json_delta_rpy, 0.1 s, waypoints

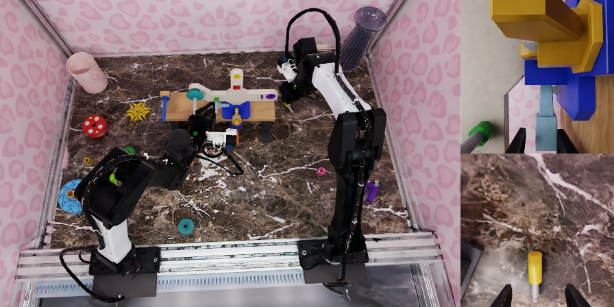R 510 -231 52, 22 10 -97, 41 -91 0, 49. L 428 32 139, 88 -48 -3, -1 4 -100, 28. Camera 5 -2 879, 34 -1 -94, -4 -100 0

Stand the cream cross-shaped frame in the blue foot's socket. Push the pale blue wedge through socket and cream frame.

{"right": {"position": {"x": -0.5, "y": -0.6, "z": -0.2}, "rotation": {"roll": 0.1, "pitch": -0.7, "yaw": -0.1}, "grip": 0.53}, "left": {"position": {"x": 1.8, "y": 3.4, "z": -1.0}, "rotation": {"roll": 0.3, "pitch": 0.7, "yaw": 0.0}, "grip": 0.29}}
